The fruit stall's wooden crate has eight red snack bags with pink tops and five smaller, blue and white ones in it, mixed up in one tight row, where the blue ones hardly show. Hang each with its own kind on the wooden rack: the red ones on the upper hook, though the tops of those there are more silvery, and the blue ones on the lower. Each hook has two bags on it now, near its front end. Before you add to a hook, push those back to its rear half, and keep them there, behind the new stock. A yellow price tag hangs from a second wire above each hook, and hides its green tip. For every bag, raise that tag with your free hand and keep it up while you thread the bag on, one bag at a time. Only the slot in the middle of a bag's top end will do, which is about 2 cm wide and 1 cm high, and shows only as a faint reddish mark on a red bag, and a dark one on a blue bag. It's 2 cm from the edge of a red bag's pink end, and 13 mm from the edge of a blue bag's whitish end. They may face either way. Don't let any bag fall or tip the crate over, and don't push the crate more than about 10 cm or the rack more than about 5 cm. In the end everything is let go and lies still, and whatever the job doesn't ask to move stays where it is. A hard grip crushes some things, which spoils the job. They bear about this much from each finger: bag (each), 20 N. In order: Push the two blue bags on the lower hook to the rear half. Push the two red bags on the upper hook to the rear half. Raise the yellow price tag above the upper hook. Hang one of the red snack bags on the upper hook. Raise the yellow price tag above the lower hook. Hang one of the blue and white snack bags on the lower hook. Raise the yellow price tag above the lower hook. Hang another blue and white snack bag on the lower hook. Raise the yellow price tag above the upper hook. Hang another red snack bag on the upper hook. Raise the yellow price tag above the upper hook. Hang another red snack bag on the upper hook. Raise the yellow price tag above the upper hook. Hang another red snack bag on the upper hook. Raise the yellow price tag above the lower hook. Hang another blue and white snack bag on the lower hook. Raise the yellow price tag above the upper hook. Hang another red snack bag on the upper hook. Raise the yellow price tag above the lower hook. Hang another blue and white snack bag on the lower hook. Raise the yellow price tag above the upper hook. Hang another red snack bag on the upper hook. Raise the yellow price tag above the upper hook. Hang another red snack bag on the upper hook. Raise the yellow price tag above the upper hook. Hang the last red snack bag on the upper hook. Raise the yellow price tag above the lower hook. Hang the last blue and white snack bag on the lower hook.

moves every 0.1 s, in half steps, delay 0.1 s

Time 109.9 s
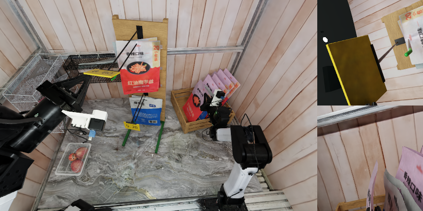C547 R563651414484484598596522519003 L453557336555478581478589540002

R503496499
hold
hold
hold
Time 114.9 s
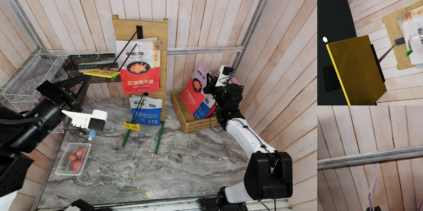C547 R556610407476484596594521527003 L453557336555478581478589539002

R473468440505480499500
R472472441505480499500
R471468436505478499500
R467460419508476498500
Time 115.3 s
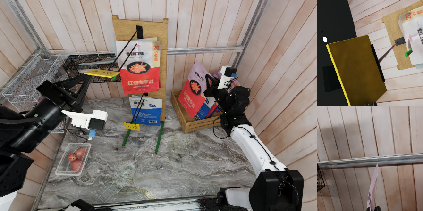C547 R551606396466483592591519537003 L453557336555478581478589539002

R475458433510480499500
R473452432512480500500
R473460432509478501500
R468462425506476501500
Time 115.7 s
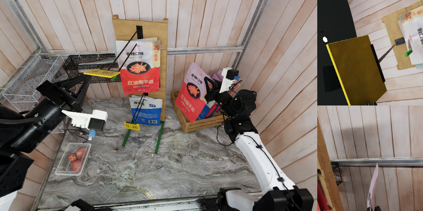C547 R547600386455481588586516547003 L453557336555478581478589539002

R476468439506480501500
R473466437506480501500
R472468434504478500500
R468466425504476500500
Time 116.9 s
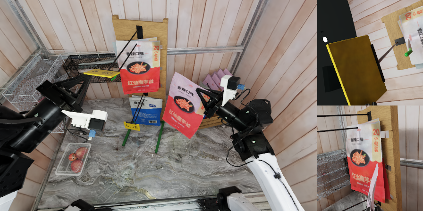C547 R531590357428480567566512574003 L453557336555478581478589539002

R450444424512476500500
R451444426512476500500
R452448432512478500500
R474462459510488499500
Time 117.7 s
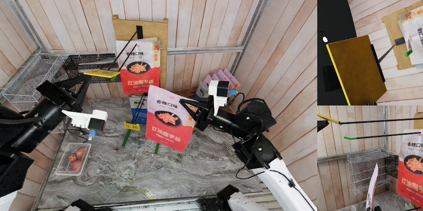C547 R512582336411480541540507591003 L453557336555478581478589539002

R466464479508494502500
R456466483506494501500
R449462481507494500500
R441458486508494502500
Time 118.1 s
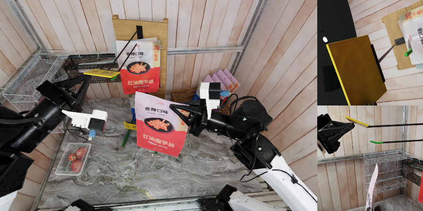C547 R504579328406481529529505596003 L453557336555478581478589539002

R438456498510498503500
R448460509509502505500
R443462524509506505500
R440460534508508507500
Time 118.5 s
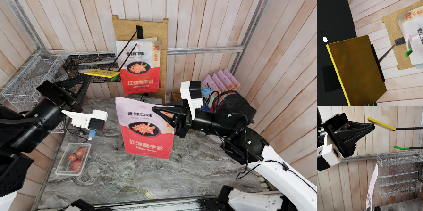C547 R492576325404483521521504598003 L453557336555478581478589539002

R447456534509508508500
R445454537508508510500
R449452539510510511500
R451446536511508513500
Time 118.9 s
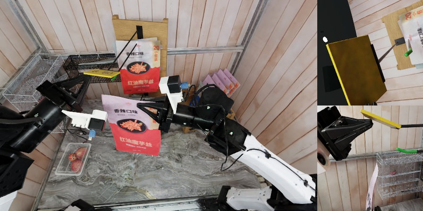C547 R481576329403486521520504598003 L453557336555478581478589539002

R469450528511508513500
R477452523510508515500
R480448521511508516500
R480444518511506516500
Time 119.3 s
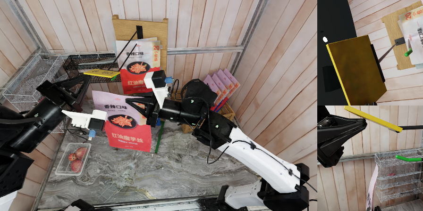C547 R473576332403487522521504598003 L453557336555478581478589539002

R483448520511506516500
R488452521510508515500
R490452517510506515500
R491452515511506516500
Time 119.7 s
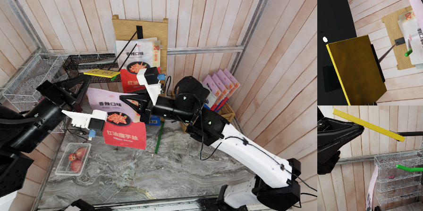C547 R469575334403487522522504598003 L453557336555478581478589539002

R492452514512506514500
R491454515511506513500
R495452513510506515500
R500456512510506515500
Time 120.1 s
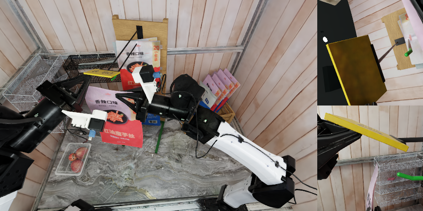C547 R467574335403486522522504598003 L453557336555478581478589539002

R505462510509506512500
R507460509509506512500
R507460509509506512500
R507462509509506512500
R505466508509504512500
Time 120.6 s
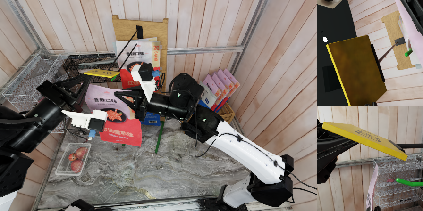C547 R466572336404485523522503597003 L453557336555478581478589539002

R504476505505504510500
R504484505503502507500
R502492504
R501496503
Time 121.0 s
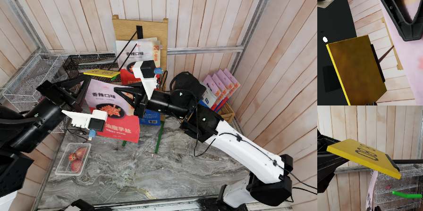C547 R467568336405480524524501597003 L453557336555478581478589539002

hold
hold
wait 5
R503494507
R505486515
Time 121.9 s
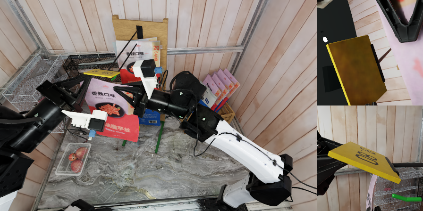C547 R467568336405479523524501597003 L453557336555478581478589539002

R504488512
R502498508
R497512501496496495500
R496518500497496493500
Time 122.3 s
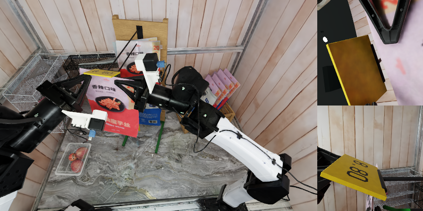C547 R468564338406477524525500597003 L453557336555478581478589539002

R496518500496496495500
R497516501496498495500
R497514501496498495500
R496514502496498495500
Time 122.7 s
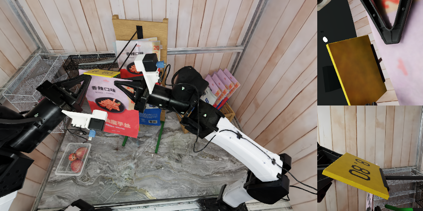C547 R468565338405478523524500597003 L453557336555478581478589539002

R497510501
R497506501
hold
hold
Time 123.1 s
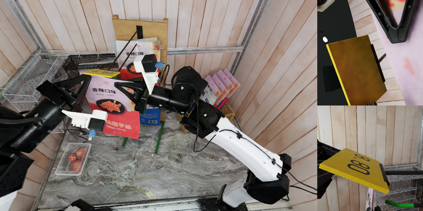C547 R467566338405480523523501597003 L453557336555478581478589539002

hold
R502500504500502500500
R505498508
R506498513500504500500
R509498517500506500500
R508498514
R509496512
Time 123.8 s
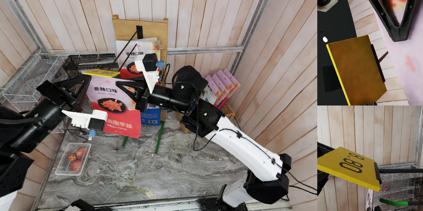C547 R468566340405480524525501597003 L453557336555478581478589539002

R510496515502506501500
R509496512
R507498511
R508500514500506500500
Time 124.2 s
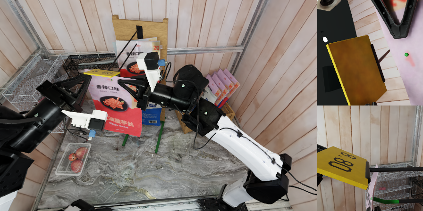C547 R469566342406480526526501596003 L453557336555478581478589539002

R506500513
R506502513
R507504516500506500500
R507504516
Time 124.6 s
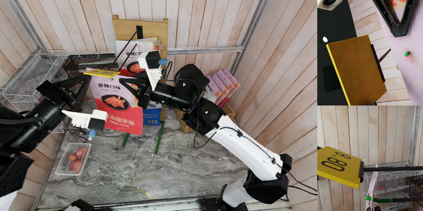C547 R470566343406480527528501596003 L453557336555478581478589539002

R503504511
R500504507
R500504504
R500504504
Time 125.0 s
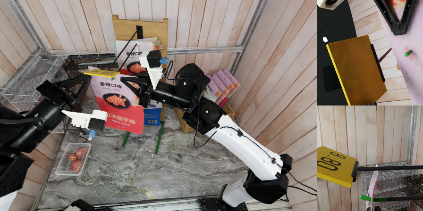C547 R471566344406480528529501596003 L453557336555478581478589539002

R500506504
R500504504
R500502504
R503496502
R503496502
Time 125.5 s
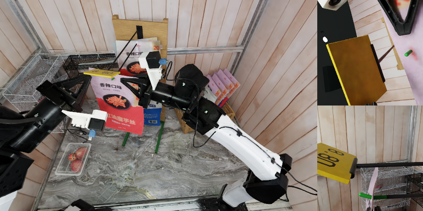C547 R470568345406481529529501596003 L453557336555478581478589539002

R502496501
R502496501
R503496499
R503496499
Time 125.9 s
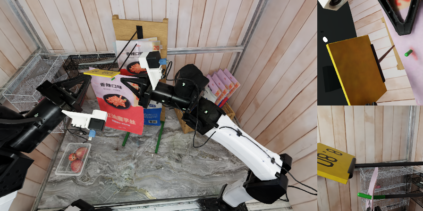C547 R470568345406481529530501595003 L453557336555478581478589539002

R503496499
R503496499
R501496498
R501498498
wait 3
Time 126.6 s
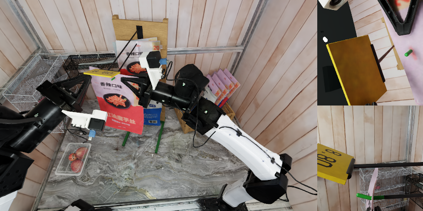C547 R470567345407480530530501595003 L453557336555478581478589539002

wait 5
R509498520500494500500 L500506500502498492500
R516498543502490501500 L499512502505498484500
R521498566501490503500 L500520504506498478500
R514498574500488504500 L499516506508496475500
R508498572500490504500 L494500499512496472500
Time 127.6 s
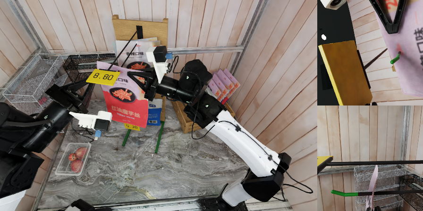C547 R475568354407479530530500595003 L454562338554476581481590539002

R509498571500492504500 L492494498516496470500
R506498548498494503500 L490488497512496477500
R509498552498496503500 L493494500512496477500
R509498559498498503500 L493496500513496475500
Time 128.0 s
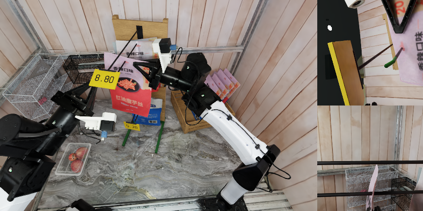C547 R477568366407477529530499595003 L454563339550467580490589544002

R506498552 L495506504508496479500
R510500562497502505500 L496506507510496480500
R509502566495502504500 L494504506512496477500
R508500554 L495504504510496480500
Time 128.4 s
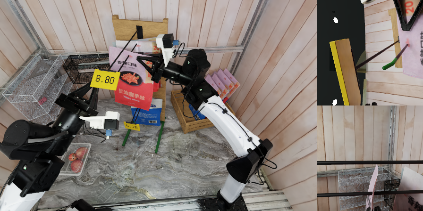C547 R480568375408474530531499595003 L454565340545459579497588547002

R510502564495502504500 L497508510511496481500
R513502568495502504500 L496506511513496478500
R508502556 L498510511510496483500
R503502537496500502517 L500516512510496483500
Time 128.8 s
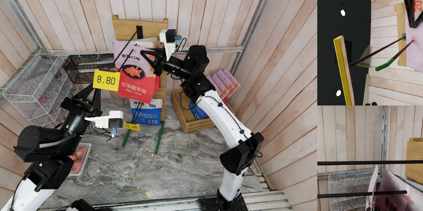C547 R482568386409472532534499594003 L454567342541451577503585552002

R497502512496498500517 L499516509511498481500
R494508506492498498510 L501534514510498483500
R487530513485498493500 L500542512508498486500
R513544513480498490500 L496548502503500490500
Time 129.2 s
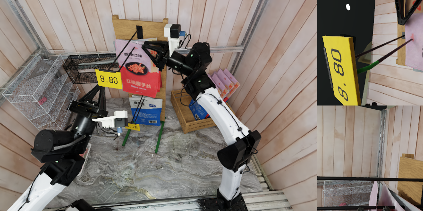C547 R484562386411465531535494594019 L455572345537446576507583556002

R542548509478496489500 L490550494499504495500
R560544501478498489500 L486548489498506496500
R573528488484496492500 L483558485492512502500
R569518474487494495500 L482572487487516506500
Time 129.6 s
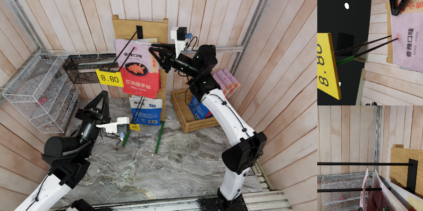C547 R492566388411468533536497593019 L454581345536446576509583555002

R568522473486494496500 L484588488481520512500
R541528485484494495500 L499572495482518510500
R534548494480498495500 L503582502479518515500
R533566503475504495500 L504592505478518517500
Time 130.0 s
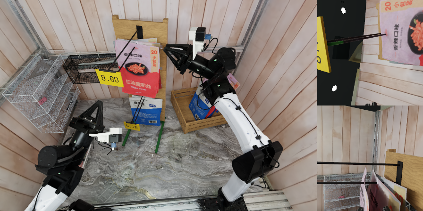C547 R504564383412466534537495593019 L449589342542449575509584553002

R544584508471510494500 L495614509473516521500
R536564510475508495500 L502594508475516518500
R536566510477512496500 L505590508477516519500
R537574513476516497500 L503592507479514520500
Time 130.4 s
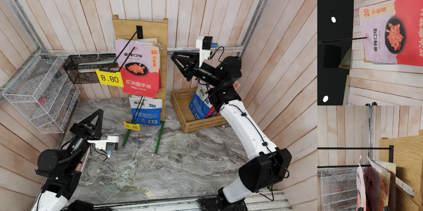C547 R511571383413469539542499591019 L447600343549458576503588547002

R544596517472520497500 L497610510477512523500
R536576522475518499500 L500590507480510518500
R539576521477520500500 L502588508483512520500
R543582521477522500500 L502590508484512523500
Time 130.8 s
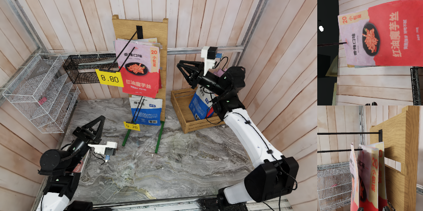C547 R517580382417471547548504588019 L445612344555469577497592540002

R553596520473526498500 L497604512482512526500
R558598521473528498500 L503600518486520524500
R558598521475530499500 L509592520488526523500
R558600521475530499500 L511584521492530521500
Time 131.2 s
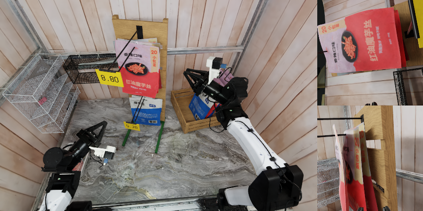C547 R525591383423474558558510581019 L443625347562481576489594533002

R559602522475530499500 L516572516496534519500
R559602522475530499500 L518562513501536517500
R560602520475530499500 L519558511502538515500
R560602517476528497500 L517554510504538516500
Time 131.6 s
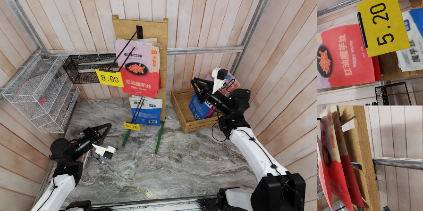C547 R534602384433478570569516571019 L444638354573491568486595528002

R561602515478528498500 L517546510507538516500
R561602515478528498500 L515540514509536517500
R559602514477528500500 L512522507509526512500
R560602513475528499500 L508508498508516507500
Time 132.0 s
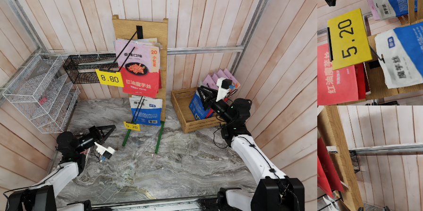C547 R544614385443482580578521560019 L446647358584496555485595529002

R559602510478528498500 L506500490507510504500
R561602511478528498500 L503500495502506504500
R559604510478528498500 L501504498
R561602511478528498500 L499506502
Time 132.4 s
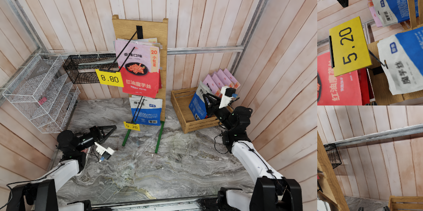C547 R553626386455487588585525547019 L447647357587496550485593534002

R558604512478528498500 L499506502
R559608514479526499500 L499506502
R555610517479524499500 L500504500
R554616523481522500500
